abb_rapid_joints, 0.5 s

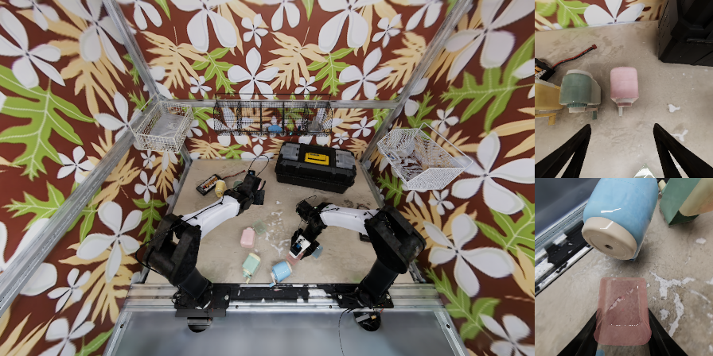R joints 35 104 56 -49 -37 -102, 156 -68 27, -45 42 -79, 70 71 -2, 53. L joints -29 96 62 -17 -15 -17, 403 135 110, 65 -6 -76, -11 -99 -1, 81. Camera -44 63 795, 63 0 -78, 0 -100 0
T_ROB_R: MoveAbsJ [34.5,104.1,55.7,-48.6,-36.8,-101.5], vmax, fine, tool0;
T_ROB_R: g_MoveTo 52.9;
T_ROB_L: MoveAbsJ [-28.7,96.5,62.3,-17.1,-15.3,-17.4], vmax, fine, tool0;
T_ROB_L: g_MoveTo 80.7;

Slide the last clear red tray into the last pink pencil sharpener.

T_ROB_R: MoveAbsJ [33.6,88.2,47.7,-45.1,-38.5,-84.0], vmax, fine, tool0;
T_ROB_R: g_MoveTo 11.9;
T_ROB_L: MoveAbsJ [-32.9,89.6,64.0,-43.3,-10.4,-24.6], vmax, fine, tool0;
T_ROB_L: g_MoveTo 80.5;
